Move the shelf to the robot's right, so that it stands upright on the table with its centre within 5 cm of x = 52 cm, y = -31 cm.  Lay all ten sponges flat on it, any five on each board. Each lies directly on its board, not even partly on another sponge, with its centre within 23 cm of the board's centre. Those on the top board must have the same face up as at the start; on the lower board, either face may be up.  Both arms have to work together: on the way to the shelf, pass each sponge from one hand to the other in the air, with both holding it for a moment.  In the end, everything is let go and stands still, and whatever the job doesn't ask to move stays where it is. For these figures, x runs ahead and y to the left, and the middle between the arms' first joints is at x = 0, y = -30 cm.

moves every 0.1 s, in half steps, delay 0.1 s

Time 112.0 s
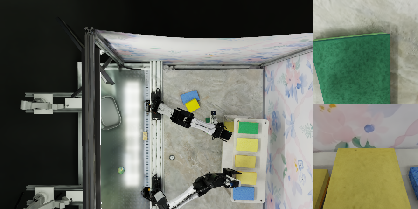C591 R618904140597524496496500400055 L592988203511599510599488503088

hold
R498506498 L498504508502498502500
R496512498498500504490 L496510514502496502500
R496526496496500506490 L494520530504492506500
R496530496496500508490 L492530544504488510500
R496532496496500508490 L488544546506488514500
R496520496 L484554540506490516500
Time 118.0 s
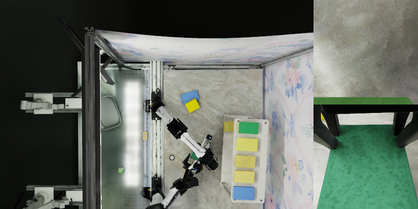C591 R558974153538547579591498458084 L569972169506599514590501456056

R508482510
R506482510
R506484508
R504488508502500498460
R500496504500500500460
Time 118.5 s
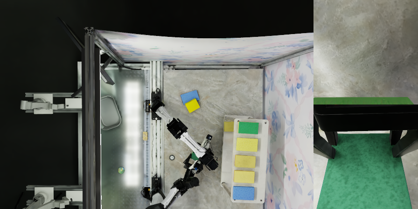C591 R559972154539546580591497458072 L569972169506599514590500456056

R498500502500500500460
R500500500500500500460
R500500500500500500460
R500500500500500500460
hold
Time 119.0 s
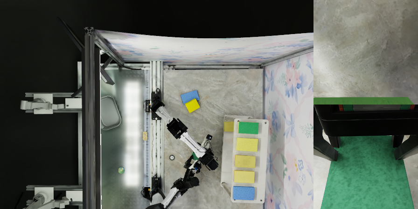C591 R559971155539545580591497458056 L569972169507599514590500456056

hold
L498500498500500502538
L498500498500500502538
L498500498500500502531
hold
hold
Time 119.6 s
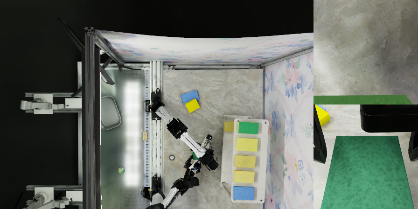C591 R559972155538546580591497458056 L569972169507599514590500456092

hold
L498504500
R500500488500502500490 L504500510500506502500
R496500478498504500490 L512494520500512502500
R524494454500524498490 L522486548498522500500
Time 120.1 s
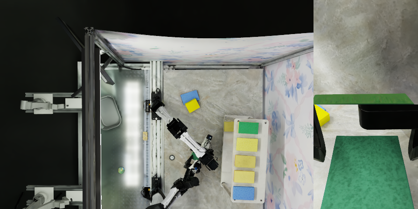C591 R559972155538546580591497458056 L569971169507599514589500454092

R552488430502544494490 L532478576494530496500
R596492418504570494490 L518484614494542498500
R634496412504590496490 L500492634496554498500
R656502418504600498490 L476508650500564502500
R660502428504600498490 L470518648498572502500
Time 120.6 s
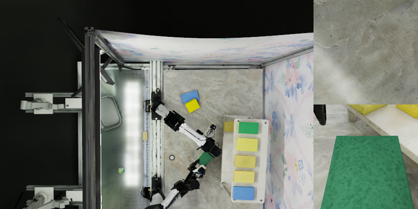C591 R572971146561545565575495434056 L570969190506599512579502439093

R658498434504598498490 L468524648498574504500
R650500434502596498490 L468526648500574504500
R640500440500592498490 L476532642500568500500
R632504444500590498490 L480536636500560498500
R630506456500580498490 L492550606500544496500
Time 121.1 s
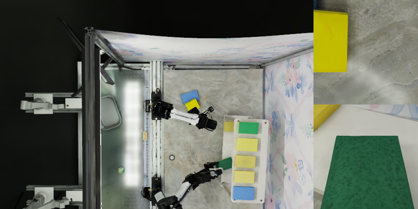C591 R605974140585547524529494405056 L560972224503599510554507416093

R628510464502572498490 L500560578500530494500
R616512480504550494490 L496558540500516498500
R604514490506532492490 L490550518500504502500
R570520490504518494490 L498530506
R548522486504508498490 L504518502
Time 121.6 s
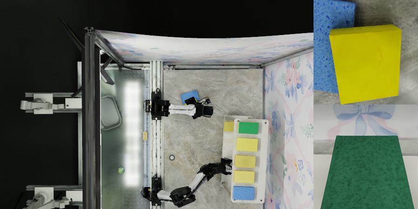C591 R631974142591542499500497400056 L555981237500599510544509411093

R524514480502506498490 L508512502
R514504482502506498490 L508512502
R510498486502506496490 L506512502
R508496490502504496490 L506512502
R508498488 L504508502
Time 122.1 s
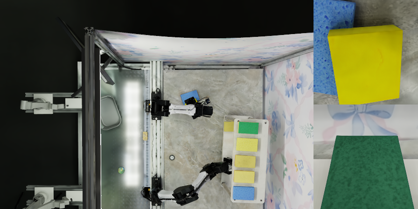C591 R635977141590543497498497400056 L555983237501600510544509411093

R508498488 L504504502
R506498490 L504502502
R506498490
R504498494
R502498496
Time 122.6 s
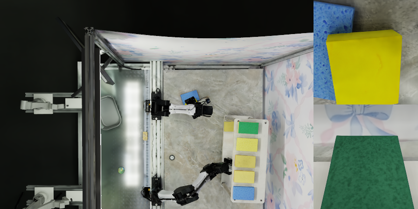C591 R635977140591542497497498400056 L556983238502599510545508411093

hold
hold
R498504498 L504506502500498504494
R498510498500502502490 L512512506502496508494
R498524500498500504490 L530526510502494514500
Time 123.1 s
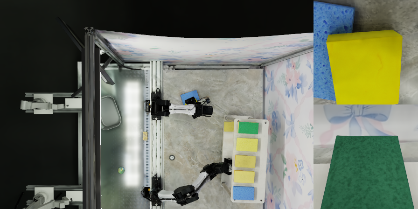C591 R636977140591541496497498400056 L556984238502600510545508411089

R498536500496500508490 L548536514502494518500
R498534500496500508490 L546538516502492518500
R498526500496500506490 L534540514500494518500
R496514500498500504528 L516540512500494518500
R496508500498500502528 L508542510500496520500
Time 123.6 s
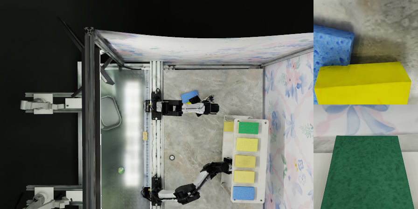C591 R636982140590544495496497400057 L561992240488599510547515413087

R496506500498500502524 L504532506500498516500
R496506500 L504524504500498512500
R490502500 L506512502
R482498498 L506508502
R462484508500496500500 L506504502500500502460
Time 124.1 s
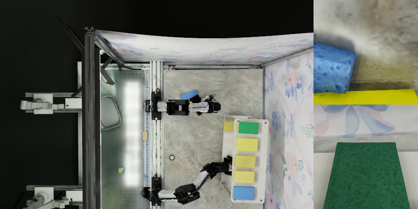C591 R636982140590544495496497400083 L561998242479597510547519414087

R440470518502490498500 L504502500500500502460
R410450540504470496500 L498498500500500506460
R388428564504452492500 L492496498500500508460
R364430582504430490510 L486484494500496512460
R350438588504416490510 L478472488498490514460
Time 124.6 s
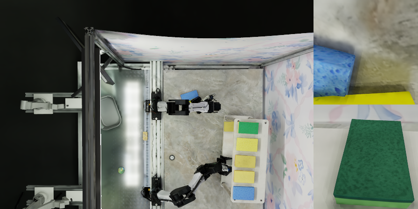C591 R621980142589545505508497400085 L561998242480597510548519414058

R334460584500410494505 L480450460496478514490
R326474582498408496500 L484432436492468512490
R320482578496408498500 L496422396490454504490
R316488572496410500500 L502420366490442498490
R318490564498412502500 L504424346490434494490
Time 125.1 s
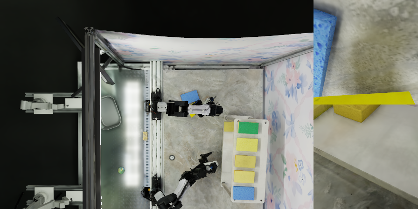C591 R589976153576545546553497415091 L562990232478597503559516421058

R316496556496414502500 L508430340490430494490
R334500546496424502500 L508432342490430494490
R348504538494432502500 L508434344492432494490
R396504524496454502500 L506438358494440494490
R432504512496474500500 L506446372496448494490
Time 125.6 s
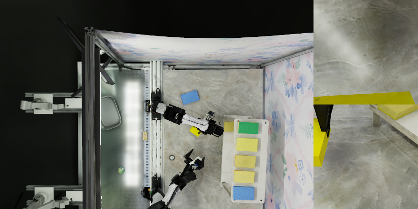C591 R561971161551543575584496445091 L566978200489599491582504443058

R456510502496486502500 L502464410498466498490
R464514498496490504500 L500482438500482500490
R470516496496490504500 L496496470502490504490
R472516496496492504500 L496500486502494504490
R472516496496492504500 L496500494502496504490
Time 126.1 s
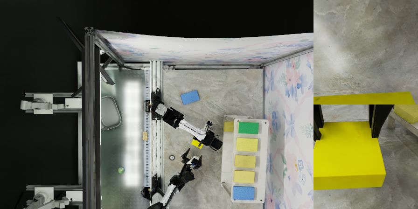C591 R558970162547542577586496449091 L567972184496599487589498454058

R472516496496492504500 L496500494
R476510498496492502500 L496500494
R484506500498494502500 L496500494
R492504502 L498500496
R496504500 L496500498
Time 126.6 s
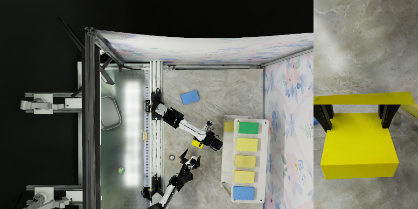C591 R554971161545544578588496452091 L568971184495599487590498456058

L496500498
L496500498
hold
hold
hold
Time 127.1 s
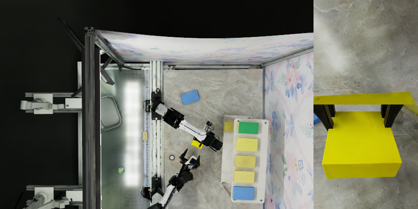C591 R554972161544544578588497453091 L567972184494599488590500456058

hold
R506498510500498500500
R510498522
R520496546500494500500
R534488568500492498500
R542480576502494496500
R542480574502494496500
R532488556
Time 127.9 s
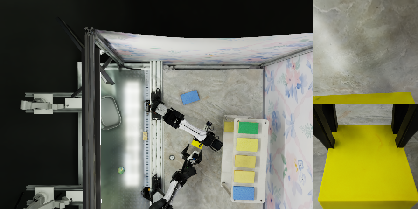C591 R557972171540546579590497457091 L567972184494599488590500456058

R526494542
R516496524500500500491
R512496514502500498491
R512496508502502498495
R512496508
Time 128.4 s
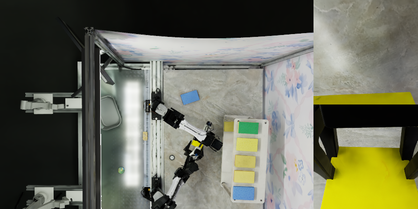C591 R560972176538545580591497459083 L567972184494599488590500456058

R512496508
R512496508
R512492508502502498460
R510486506502502498460
R508486504504500498460
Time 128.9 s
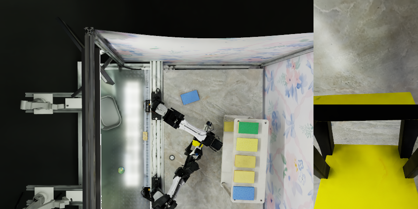C591 R560973176539546580591497458058 L567972184494599488590500456058

R506486504504500498460
R504488504504500498460
R504488504504500498460
R504488504
R504488504
R504488504 L500500498498500500536
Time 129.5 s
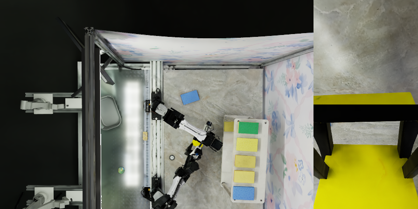C591 R561973177539547580591497458058 L567971184494599489590500456058

R504488504 L500500498498500500536
R502490502 L500500498498500500529
R494510494
R490524490494500506490
R490524490494500506490 L498500504
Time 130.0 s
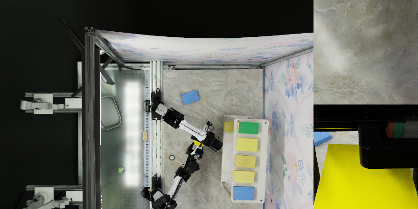C591 R562968178540542582591496458058 L567971183495599487590499456092

R490524490494500506490 L498500504
R490522476494502504490 L496496518504506502500
R492516466494506502490 L496492530506512504500
R510506432496524502490 L510486562510520498500
R534492404500542498490 L528480590512524488500
R568488376500568498490 L536482620518536476500
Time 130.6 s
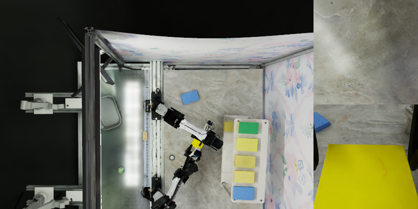C591 R560972172542545579589497455058 L568971187494599489587500451092

R592490364500584498490 L534484638524550464500
R606492362500592496490 L510492650530562458500
R608494358500596498490 L498500652532572454500
R602496358500596498490 L490508652534576456500
R598496358500596496490 L490510650534580458500
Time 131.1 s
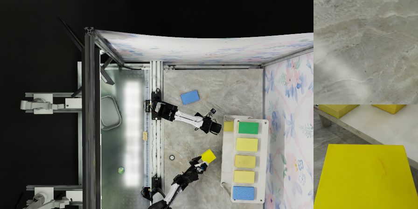C591 R579972148576546546553496415058 L567973217510600501567494426092

R596496362500594496490 L494510644534580456500
R598496368498594498490 L494510638532580456500
R604484382504586492490 L498514628530570456500
R604476394506578488490 L504518620530562456500
R602486424508556486490 L508530594524542466500
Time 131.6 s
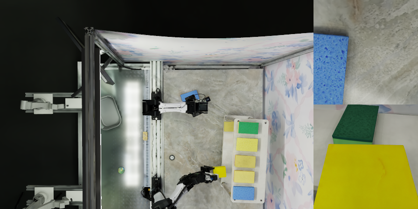C591 R598972129589544506508497400057 L559979243528596506538495408092

R598494450508538484490 L510538572520526476500
R574510472504520490490 L508534540512512488500
R550518484500510494490 L500530520506502496500
R528506490500506496490 L504514510
R520494496500504494490 L508506510
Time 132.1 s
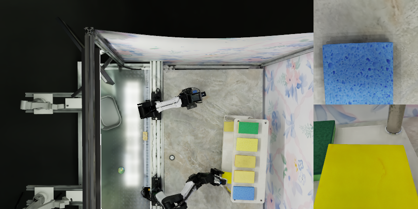C591 R612977121590543490489499401057 L555988253532594509528499404092

R518484498500504494490 L512500510504500494500
R516484498500504494490 L512498510504500494500
R514488498500504494490 L512498510504500494500
R512490496 L512496510504500494500
R510492496 L510498508504500494500
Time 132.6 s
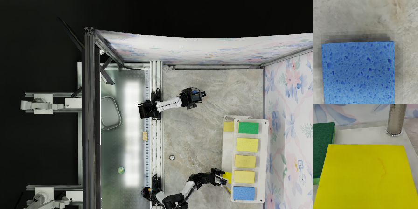C591 R614976121590541490489500401057 L555988253534594509529499404092

R508492494 L506498506
R504494494 L502500504
R502498494
hold
hold
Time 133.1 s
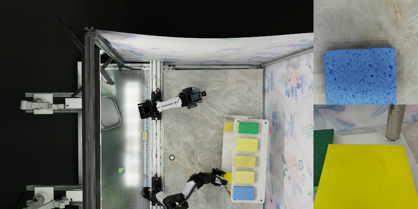C591 R615975121591540489488500401057 L556988254535593510528500404092

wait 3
R498506502498498502490 L504502502500498504500
R494510502 L510508504498498508500
R492522502498498506490 L524520510496498514500
R488532502496498508490 L542526516496498520500
R488542502496498510490 L550526518496498518500
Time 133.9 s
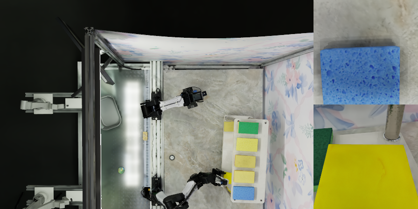C591 R615976120591541488487499401057 L558993255527596508529500404092

R488546502496498512490 L548528516496498518500
R488542502496498510490 L530530512496498516500
R488534502496498508490 L518532508496498516500
R490524502498498506520 L508524506496498512500
R490516502498498506520 L508516504498498510500
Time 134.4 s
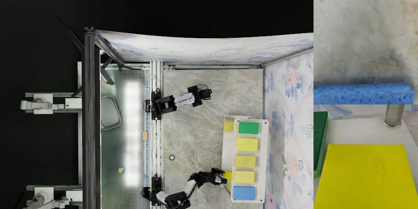C591 R614981120589544487487497401058 L563999256517598505529500404092

R490512504498498504518 L508508504
R490512502 L508504502
R480512500498500506500 L504502500500500502460
R470512494496504508500 L502500500500500504460
R450500504496498508500 L496500498498500506460
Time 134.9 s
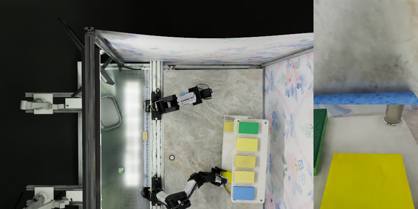C591 R614982120589545487487496401076 L563999257515599505529500404069

R434482520498490506500 L490500498498500508460
R414462554502466502500 L482490496498494512460
R406450578504448498500 L476480494496490516460
R396458598504428498516 L474456482498474516490
R388468610504414498516 L476436472502462514490
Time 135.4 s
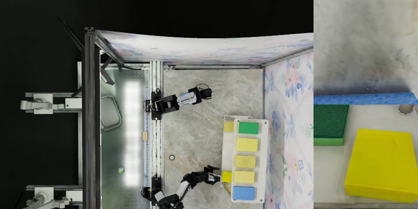C591 R600979126589546499502495400080 L562999256512599504531500405064

R380480610502408500508 L486424438506444508490
R374486610502406502500 L494422406508432504490
R370486606502406500500 L494432378508424504490
R366490602500406502500 L492438368508418506490
R364494594500408502500 L490442366508418506490
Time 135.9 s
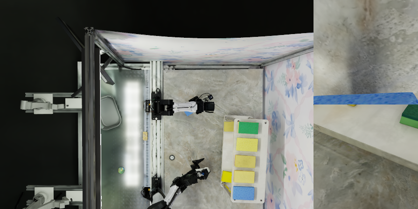C591 R574974144575545548555496417091 L564986235511599509557501418064

R364494588500410504500 L488446366508418508490
R378492578500420502500 L484454370508420512490
R390492568500430502500 L482454370510422512490
R426494544500454500500 L486456380510432510490
R456492526500474500500 L490458388510440508490
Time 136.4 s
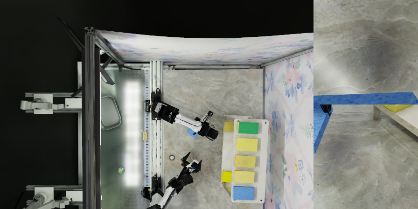C591 R557972156551544574584495445091 L567976205509599510581499441064

R476492512502488500500 L496472418508460506490
R480492508502490502500 L504482442504478504490
R482492508502492502500 L494494478506488506490
R482492508502492502500 L488498500508492508490
R484490508502492502500 L482502508510494508490
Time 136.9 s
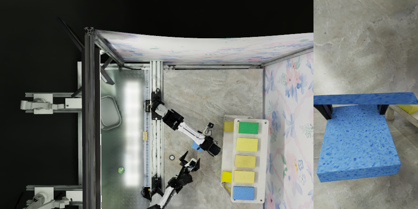C591 R555972157547544576586495449091 L571971187510599509589495454064

R484490506502492502500 L482502510510496508490
R486492506502494502500 L484502510508496508490
R490494506 L484502510508496508490
R494498504 L486502508508498508490
L490502506506498506490
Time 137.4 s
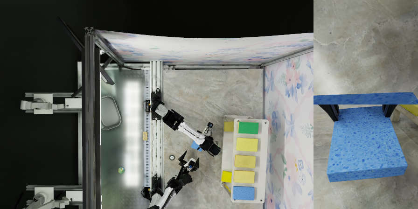C591 R552971158544544578588496452091 L570971188507599511590498456064

L494502504
R502496500 L496500502
R504496500
R504496500
R504496500
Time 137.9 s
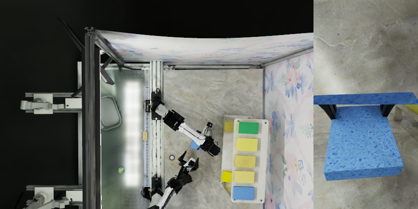C591 R552971158544544578588496453091 L569971188505599513590501456064

hold
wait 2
R506498510500498500500
R512498522
R522498544498494500500
R528506560496492502500
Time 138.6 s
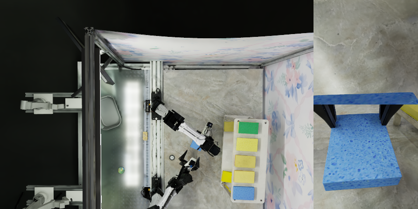C591 R554969160544543579588496453091 L569971188505599513590501456064

R528508568496492502500
R526508568498492502500
R518508552498494502500
R514510538
R504510520
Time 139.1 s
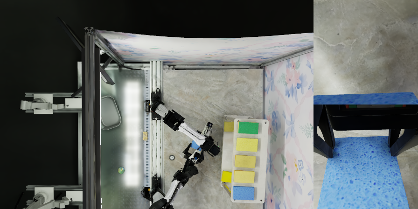C591 R560969173540544580590496457091 L569971188505599513590501456064

R500514510
R498516504
R500514502
R500514502
R500514502498500502460
R500512502498500500460
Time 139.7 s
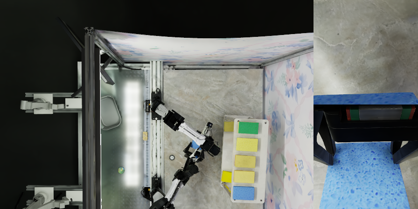C591 R560969174539545580591497458073 L569971188505599513590501456064

R500508502500500500460
R500506500500500500460
R500506500498500500460
R498504498498500500460
R498504498
